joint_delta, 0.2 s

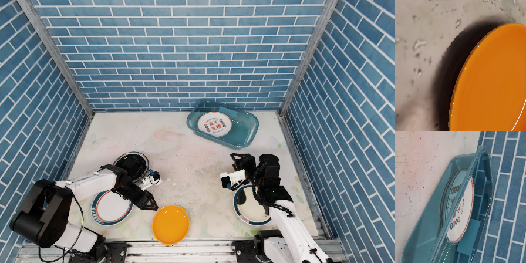R joints 4 51 26 -1 -25 -102, 298 -216 183, 78 47 -41, 35 22 91, 48. L joints -22 86 40 -42 41 13, 163 118 57, -24 -61 -76, -51 -58 63, 32. Camera -130 -62 893, 63 0 -77, -1 -100 0

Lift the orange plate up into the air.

R500500500500500500501 L484575516504499498501
